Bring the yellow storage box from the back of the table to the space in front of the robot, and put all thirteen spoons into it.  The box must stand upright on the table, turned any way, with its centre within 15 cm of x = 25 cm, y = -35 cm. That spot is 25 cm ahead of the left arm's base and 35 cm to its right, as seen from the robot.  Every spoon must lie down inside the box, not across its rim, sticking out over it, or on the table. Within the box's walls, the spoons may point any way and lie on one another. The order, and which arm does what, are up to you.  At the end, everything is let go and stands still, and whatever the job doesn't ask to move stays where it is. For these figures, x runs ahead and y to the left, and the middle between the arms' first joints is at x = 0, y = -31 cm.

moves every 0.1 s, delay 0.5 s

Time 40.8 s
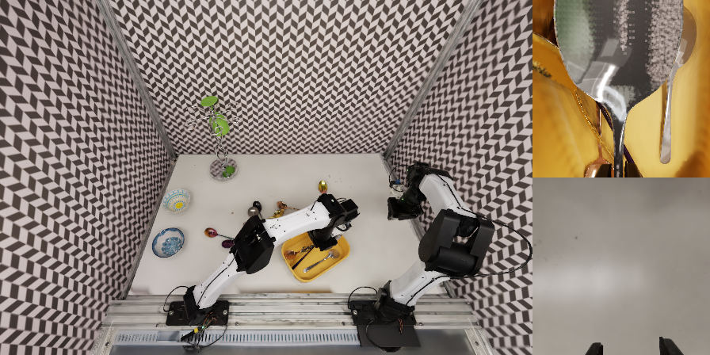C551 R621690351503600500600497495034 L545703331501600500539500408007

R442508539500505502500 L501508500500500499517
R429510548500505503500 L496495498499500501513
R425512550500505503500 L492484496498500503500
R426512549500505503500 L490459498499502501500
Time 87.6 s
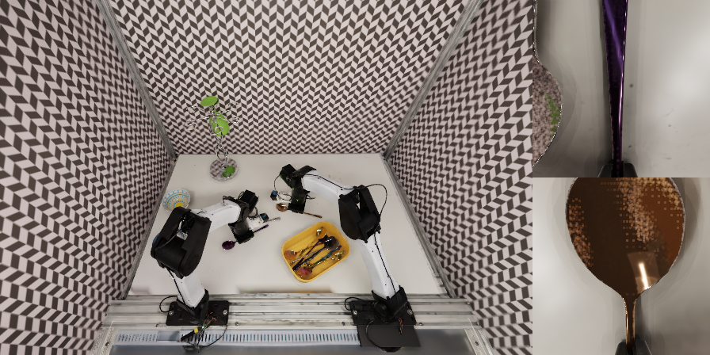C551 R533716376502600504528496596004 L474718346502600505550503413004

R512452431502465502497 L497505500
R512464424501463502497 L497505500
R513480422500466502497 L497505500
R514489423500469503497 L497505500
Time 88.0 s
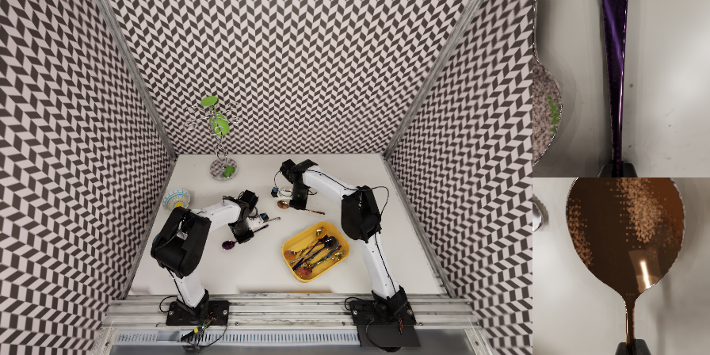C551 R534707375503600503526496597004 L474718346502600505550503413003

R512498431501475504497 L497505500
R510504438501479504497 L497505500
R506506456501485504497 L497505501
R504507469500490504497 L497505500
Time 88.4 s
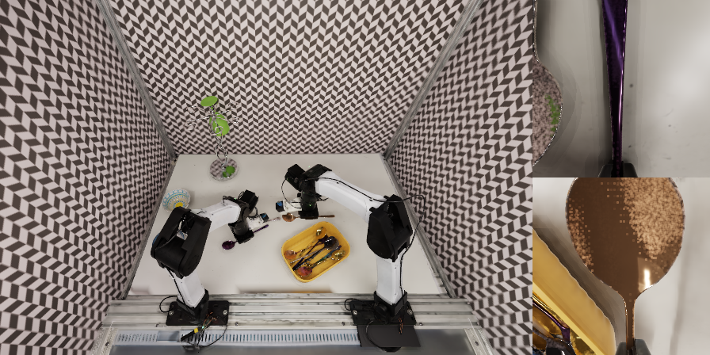C551 R539693353503600503496497600004 L474718346502600505550503413003

R500503485501494504497 L497505500
R499500492501496504497 L497505500
R498498496501497504497 L497505500
R499498497500498504497 L497505500
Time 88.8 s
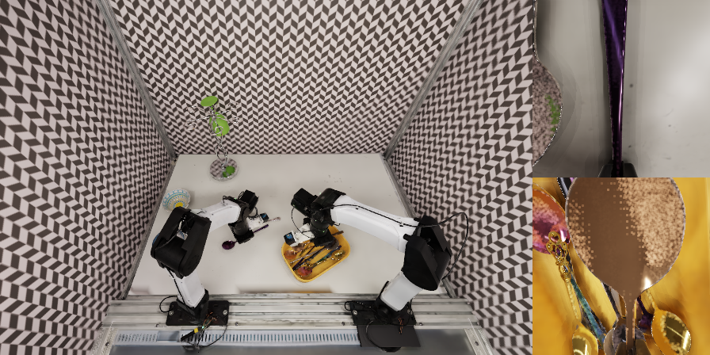C551 R544693330503600502471499596004 L474718346502600505550503413003

R500498496500498503497 L497505500
R500498496500498503497 L497505500
R500498496500498503497 L497505500
R499498497 L497505500
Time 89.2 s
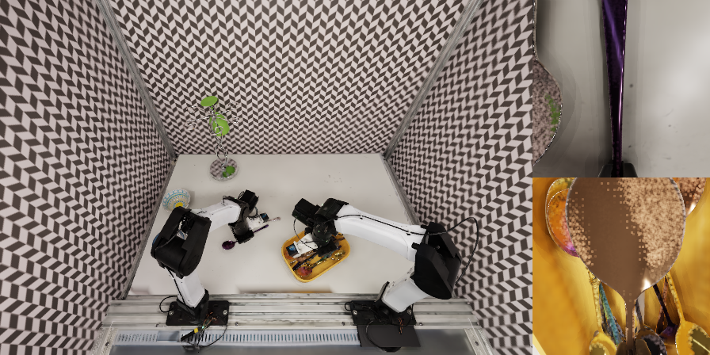C551 R545695325503600503466498594004 L474718346502600505550503413003

L497505500
L497505500
L497505500
L497505500
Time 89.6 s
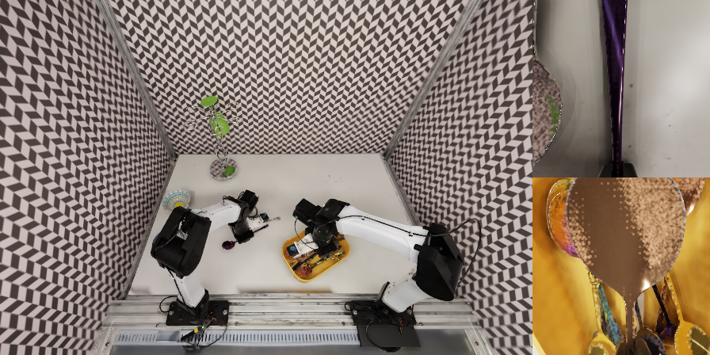C551 R545695325501600503465497594004 L474718346502600505550503413003

L497505500
R498508502501500501497 L497505501
R495515505 L497505500
R495525505 L497505500
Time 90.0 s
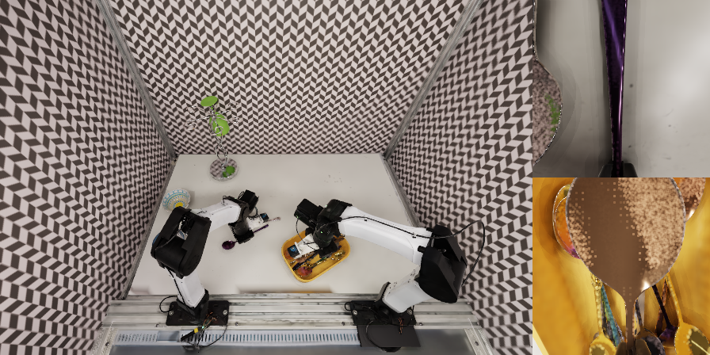C551 R544694325499600503464497593004 L474718346502600505550503413003

R495531505 L497505500
R498533503 L497505500
R499529502500501499497 L497505500
R498520503 L497505500
R497515503 L497505500
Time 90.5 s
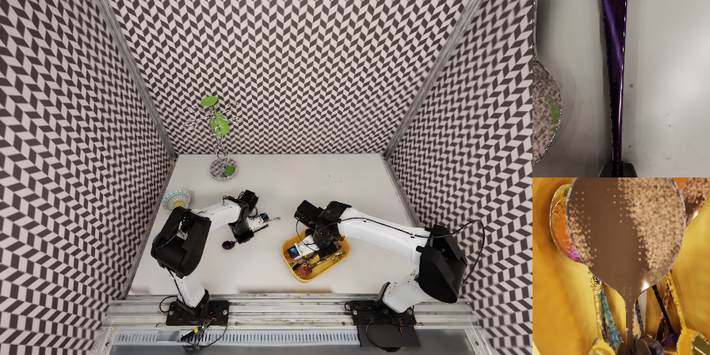C551 R544697325498600504464496593004 L474718346502600505550503413003

R498510502500501500517 L497505500
R499508502499501499517 L497505500
R503497498498501497514 L496494497497500502497
R507488495496501495500 L494482494496500503497
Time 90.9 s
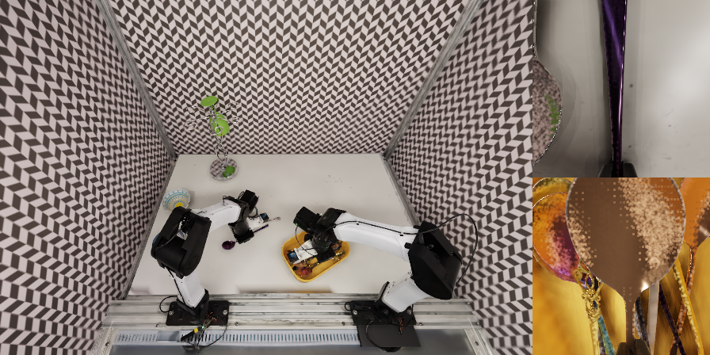C551 R545705324499600503464497593004 L474718346502600505550503413003

R512464497496503496515 L494474494496499503497
R513443501498505497515 L496468496497499501497
R532443512500514500508 L499451494498499501497
R554454519500522500500 L500436490498499501497
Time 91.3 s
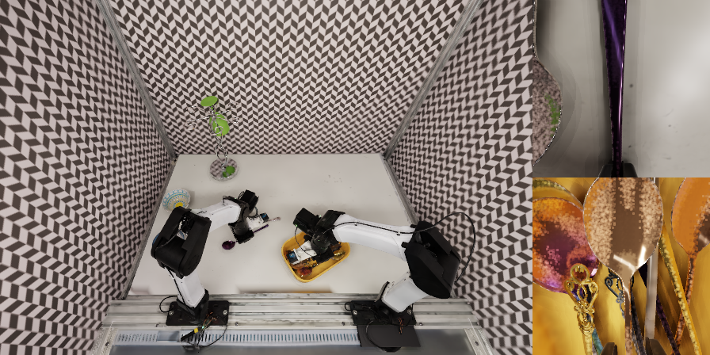C551 R544707325498600504464496593019 L474718346502600505550503413003

R575476521498528497500 L526432488500498499497
R578488521497528497500 L550437484501496498497
R577494520496528497500 L571459472499498498497
R576497520496529498500 L577478466496499499497
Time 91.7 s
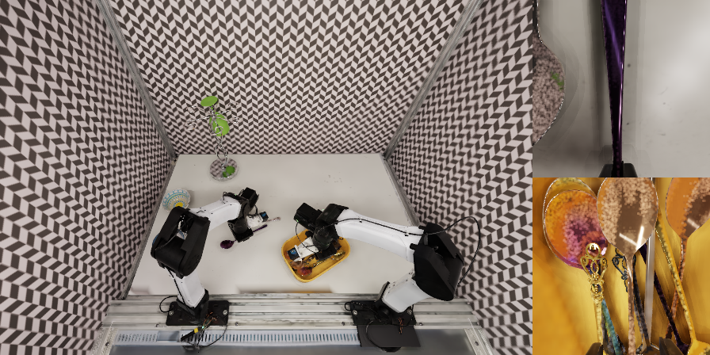C551 R545697325499600503466497594034 L473714345498600501550501413003

R575497520497529499500 L575494463493499501497
R573495523498529499500 L576498465493499502497
R572496527499528500500 L578496468495499500497
R572498530499528500500 L580495469496500499497
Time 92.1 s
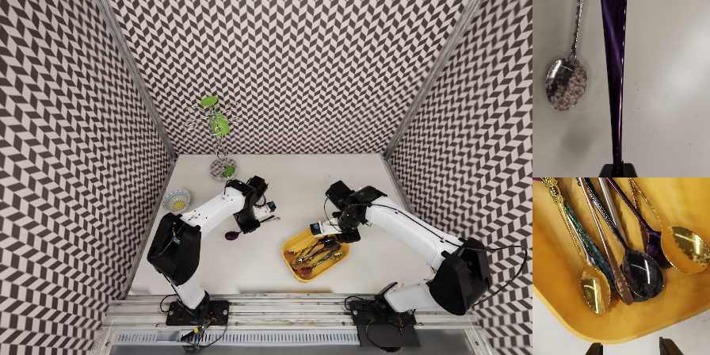C551 R568687334498600505498495600034 L484695345500600506548505412003

R568505527499525500500 L572500472496500499497
R563510526500522500500 L564505474496500499497
R546511520500515500500 L544507480497499500497
R533509516500511500500 L530504484497498500497
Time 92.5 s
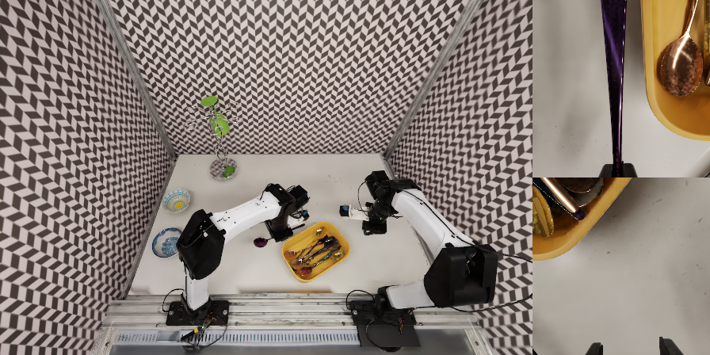C551 R594687341501600504534496594034 L512694336499600503541503409003

R518504512500505500500 L513499490497497500497
R509501509 L504495493497497500497
R505500506 L499494495498498500497
R505500504 L499494495
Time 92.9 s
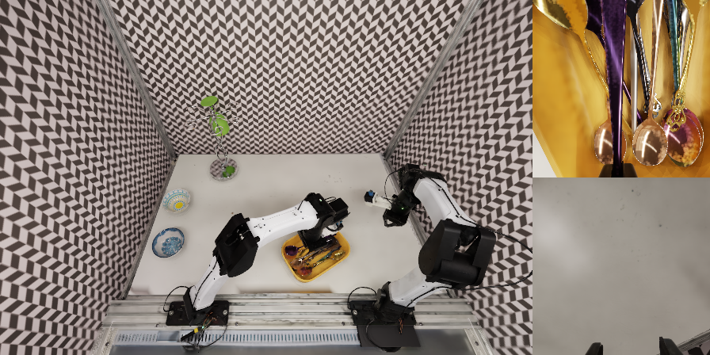C551 R616689348502600502560497580034 L538696329502600503536502407003

R504500504 L500494495
R504500504 L500494495
R504500503 L500494496
R503500501 L501495497
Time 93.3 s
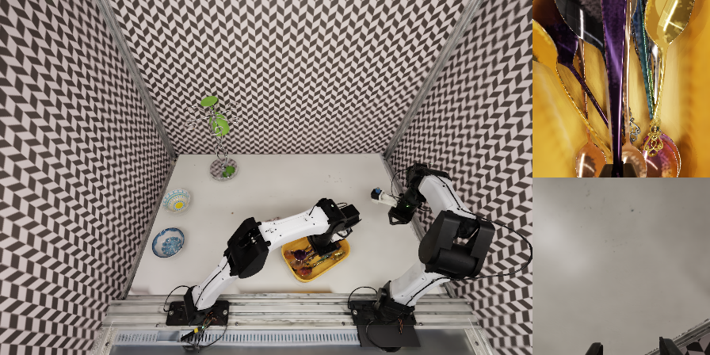C551 R621690351502600501564498577034 L543698326502600503536502407003

L501496498
L501497499
L500498500
L500498500
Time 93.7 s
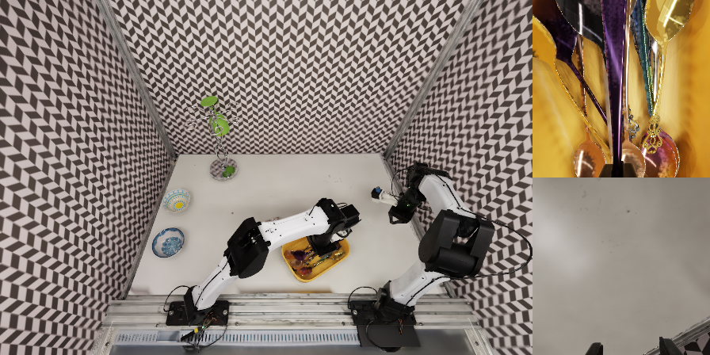C551 R622690352502600502564497576034 L543698326501600502537501407003

L500498501
L500498500
hold
hold
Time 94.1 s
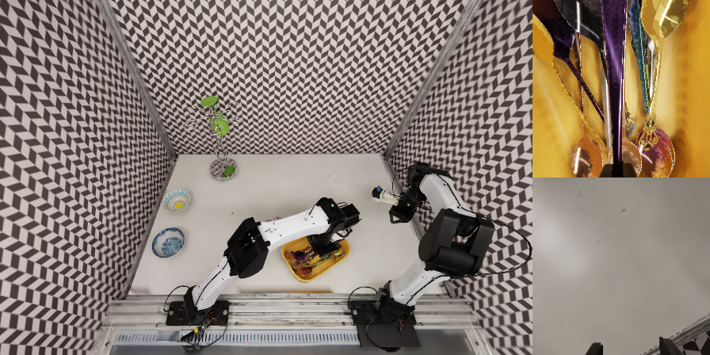C551 R622690352502600502565497576034 L543697325501600501538500407003

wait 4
L503505502500500498497
L506512504501500497497
L506523503
L505530501
L504529501501500499497
L504524501
L505517502501500498497
L502516502
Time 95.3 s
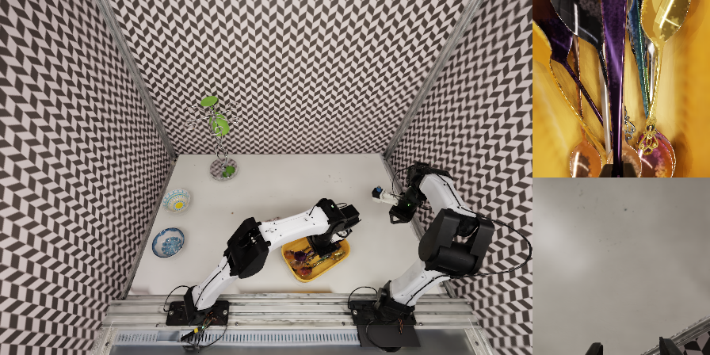C551 R622690352502600501565498576034 L543700326502600501538500407003

L502510502500500500517
L501509501500500500517
L497497499499500502514
L493487497498500504500
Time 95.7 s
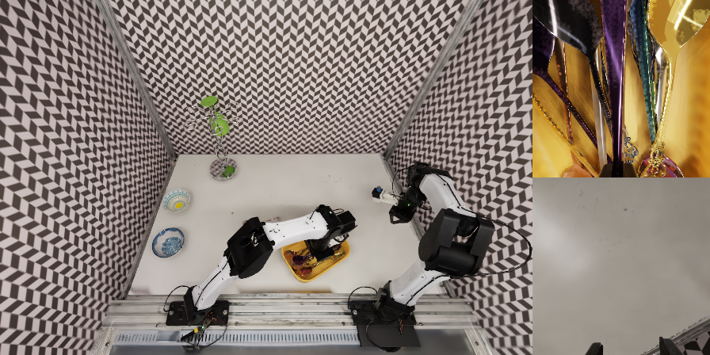C551 R622690352502600501565498576034 L543707325501600501538500407003

L490464503499502502523
L489444511501503499523
L469453530502508498512
L448469546503512498500
